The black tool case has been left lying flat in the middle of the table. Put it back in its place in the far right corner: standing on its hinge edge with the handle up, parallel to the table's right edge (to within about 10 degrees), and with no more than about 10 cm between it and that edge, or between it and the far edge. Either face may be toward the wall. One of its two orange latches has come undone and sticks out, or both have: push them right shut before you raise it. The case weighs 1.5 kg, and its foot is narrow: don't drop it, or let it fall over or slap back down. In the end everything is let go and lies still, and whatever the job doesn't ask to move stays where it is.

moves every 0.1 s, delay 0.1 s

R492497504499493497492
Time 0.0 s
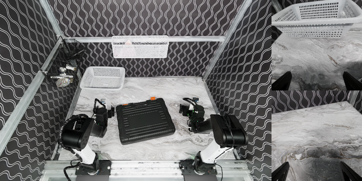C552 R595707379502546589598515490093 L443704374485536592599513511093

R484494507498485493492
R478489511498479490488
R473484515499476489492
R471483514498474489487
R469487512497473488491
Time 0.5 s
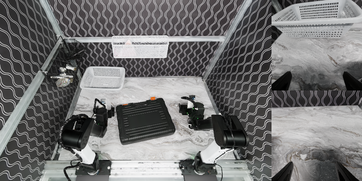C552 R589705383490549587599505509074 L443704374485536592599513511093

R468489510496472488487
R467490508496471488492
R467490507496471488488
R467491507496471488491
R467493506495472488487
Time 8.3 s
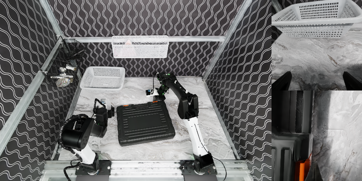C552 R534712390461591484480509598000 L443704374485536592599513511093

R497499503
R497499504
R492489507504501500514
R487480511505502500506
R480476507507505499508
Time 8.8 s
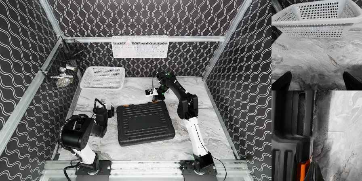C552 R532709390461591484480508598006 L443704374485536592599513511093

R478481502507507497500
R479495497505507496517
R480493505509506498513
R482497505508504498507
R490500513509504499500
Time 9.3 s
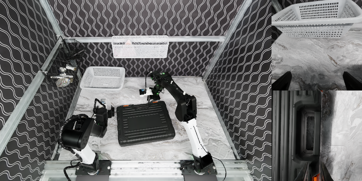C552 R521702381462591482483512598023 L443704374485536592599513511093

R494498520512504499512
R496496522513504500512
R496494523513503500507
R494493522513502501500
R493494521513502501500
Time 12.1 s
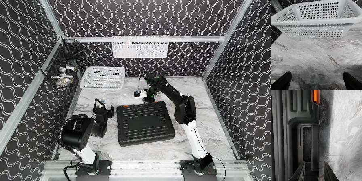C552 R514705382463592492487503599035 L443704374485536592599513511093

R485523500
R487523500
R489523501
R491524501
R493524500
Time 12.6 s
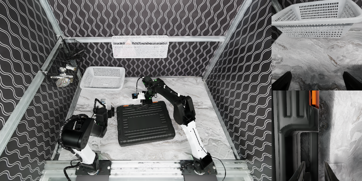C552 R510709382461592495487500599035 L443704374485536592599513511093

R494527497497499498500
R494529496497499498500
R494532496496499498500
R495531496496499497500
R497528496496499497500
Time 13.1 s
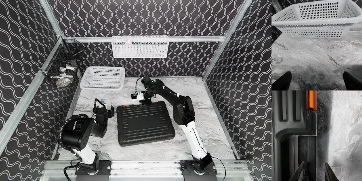C552 R508711382460592496487499599035 L443704374485536592599513511093

R498523496497499498500
R498520497497499498465
R498520497497499498465
R497518499498499498486
R498518500498499498485
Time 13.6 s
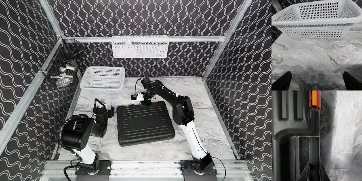C552 R509712381461592494486501599016 L443704374485536592599513511093

R497518500498499498485
R498517500
R498517500
R498517500
R498517500
R498517500
R498517500
R498517500
R498517500
R498513500500500499490
R498508500
R498497499504500500490
R499486499507500500490
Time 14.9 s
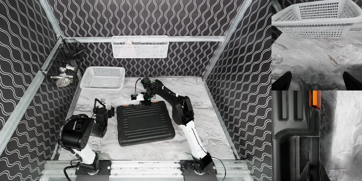C552 R509712381461592493486501599016 L443704374485536592599513511093

R501473499512501500490
R501460501516501501490
R503445504522501502490
R503430509528500503490
R505417515534500504490
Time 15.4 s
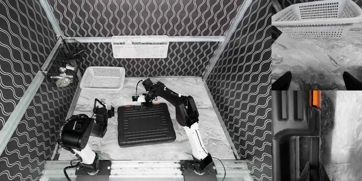C552 R512709378462593500491496599016 L443704374485536592599513511093

R502425518531499504490
R507423522532500504490
R510421525534502505490
R510429526531502505490
R512421529535503505490
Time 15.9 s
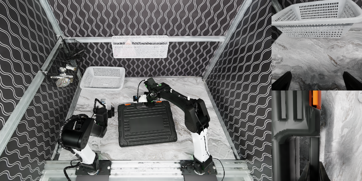C552 R514697376462591517491478597016 L443704374485536592599513511093

R507430530531502505490
R510423530535503505490
R507429531532503505490
R505434531530502505490
R508426533535503505490
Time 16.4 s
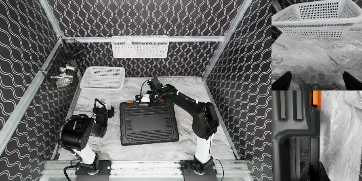C552 R518690375462588528493467594016 L443704374485536592599513511093

R506429532533503505490
R505431532532503505490
R506423533536504505490
R505427532535503505490
R504429533533503505490
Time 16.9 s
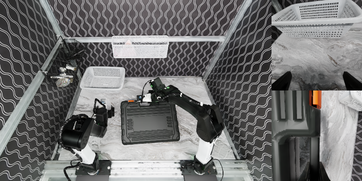C552 R520686374462586536494459591016 L443704374485536592599513511093

R502434535531503505490
R506425535536504505490
R506425535536504505490
R505426535535504505490
R503430537532504505490
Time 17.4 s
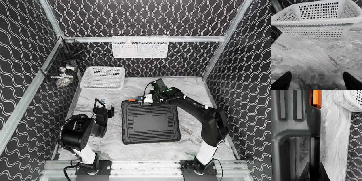C552 R522683374463583541495454589016 L443704374485536592599513511093

R501433537531503505490
R501433537531503505490
R501433537531503505490
R501435536530503505490
R504429530534505505490
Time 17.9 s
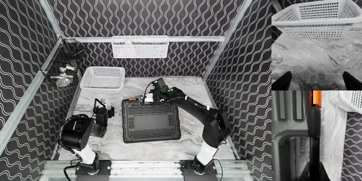C552 R522678376463580548494447585016 L443704374485536592599513511093

R506428523536507506490
R507431512536508506490
R504437502533508507490
R497442494532506507490
R491443490533504508490
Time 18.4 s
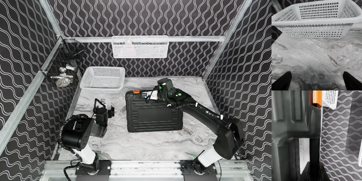C552 R529664378470562572496424564016 L443704374485536592599513511093

R489443486534503507490
R491441485536504507490
R491443481537505507490
R493446480536506507490
R495451489530506508490
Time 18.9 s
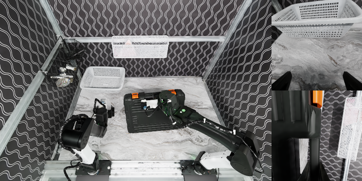C552 R526655363467538586492408538016 L443704374485536592599513511093

R497455492527506509490
R497458494524506509490
R498459491523505510490
R497460492520504510490
R497462493519503510490
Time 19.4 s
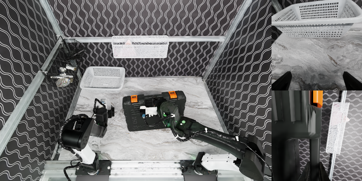C552 R526653357469524592491403522016 L443704374485536592599513511093

R497462495517503510490
R497463495517503510490
R497464495516502511490
R497464495515502511490
R497465495514501511490
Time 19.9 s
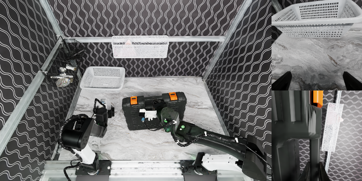C552 R525652354470517594490402515016 L443704374485536592599513511093

R496466495514501511490
R496466496513500511490
R496466498512500512490
R496467500511500512490
R496467500510500512490
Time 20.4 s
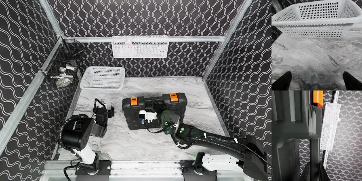C552 R526652353472514595489401511016 L443704374485536592599513511093

R495467500510499512490
R495467500510499512490
R494468500510499512490
R494469500509499513490
R495470500508499514490
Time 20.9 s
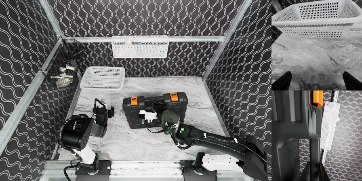C552 R526651353473512595486401509016 L443704374485536592599513511093

R495471500507498515490
R495472500507498516490
R494473500507498516490
R495473500506498515490
R495474500506498515490
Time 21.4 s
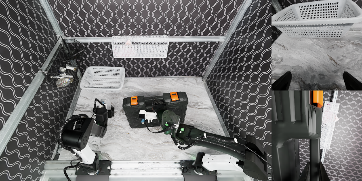C552 R526650353473511596486401508016 L443704374485536592599513511093

R495474500506498514490
R496474500506498514490
R496474500506498513490
R496474500507499513490
R497474500507499512490
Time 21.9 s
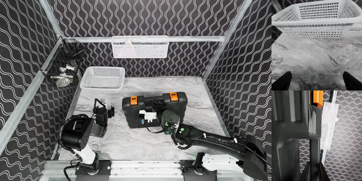C552 R525650352471511595489401508016 L443704374485536592599513511093

R498474501507500511490
R499474501507500512490
R500474502507501512490
R500474502507501511490
R500473501507501512490
R500472500508501513490
R502471502509501515490
R504469503510502517490
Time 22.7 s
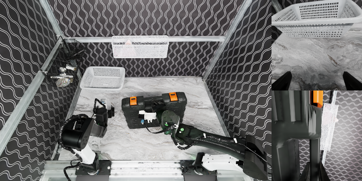C552 R525650352471511595489401508016 L443704374485536592599513511093

R510468508511505519490
R515469511512507519490
R524472518511511518490
R532475522510515516490
R540479526509519513490
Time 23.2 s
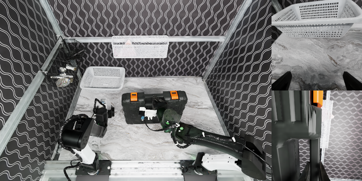C552 R527647356474505596497400504016 L443704374485536592599513511093

R544480528508521511490
R536480521508516511490
R535477521509516511490
R535474521510516511490
R532473522510515511490
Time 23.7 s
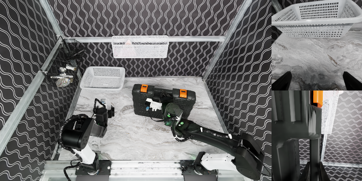C552 R542649367499505600496400505016 L443704374485536592599513511093

R535471523510516511490
R539469524511518511490
R538468522511518511490
R540471522511519510490
R541474522511519509490
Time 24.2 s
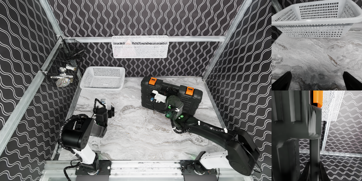C552 R555648377520505598497400506016 L443704374485536592599513511093

R539476520510517508490
R541478520510518507490
R542479519510519507490
R539479517510518506490
R541480517510518506490
